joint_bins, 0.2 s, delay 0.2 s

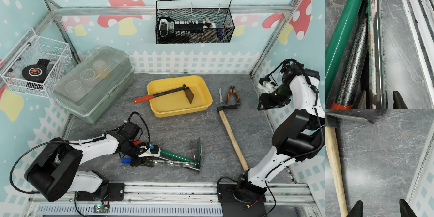R joints -24 105 99 -77 -6 -35, 345 -440 173, 16 3 -99, 19 -98 0, 41. L joints -32 78 27 -24 42 57, 126 92 31, -20 -68 -71, -98 12 16, 32. Camera -123 35 829, 57 0 -82, 1 -100 0

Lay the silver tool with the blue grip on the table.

128 128 128 128 128 128 111 128 128 128 128 128 128 86
